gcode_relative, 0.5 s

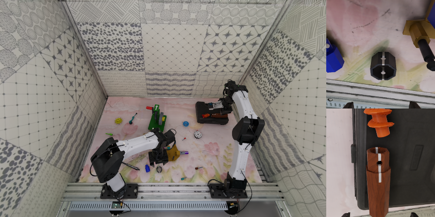R 473 -354 154, 17 -3 -99, 99 0 17, 52. L 123 89 84, -26 -3 -96, 20 -98 -2, 55. Camera -116 76 888, 64 -1 -77, 0 -100 2

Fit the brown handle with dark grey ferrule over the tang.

T1 G91 G1 X11.8 Y-9.6 Z0.6 A0.1 B-0.9 C-0.3 S52.9
T2 G91 G1 X0.7 Y0.2 Z-0.3 A0.0 B0.0 C0.0 S55.3
